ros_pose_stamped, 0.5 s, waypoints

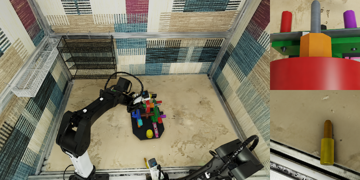R 15 -4 54, 63 29 -72, 35 -93 -7, 40. L 341 22 167, 15 -71 -69, -99 -8 -13, 22. Camera -147 70 872, 65 -2 -76, -4 -100 -1
right_pose: {position: {x: 0.0145, y: -0.0043, z: 0.0541}, orientation: {x: -0.915, y: -0.153, z: -0.360, w: 0.099}}
right_gripper: {position: 0.0397}
left_pose: {position: {x: 0.3406, y: 0.0218, z: 0.1672}, orientation: {x: 0.656, y: -0.642, z: 0.329, w: 0.222}}
left_gripper: {position: 0.0218}

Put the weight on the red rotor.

right_pose: {position: {x: 0.0197, y: -0.0131, z: 0.0541}, orientation: {x: -0.910, y: -0.164, z: -0.375, w: 0.074}}
right_gripper: {position: 0.0396}
left_pose: {position: {x: 0.3411, y: 0.0220, z: 0.1693}, orientation: {x: 0.656, y: -0.642, z: 0.330, w: 0.220}}
left_gripper: {position: 0.0089}
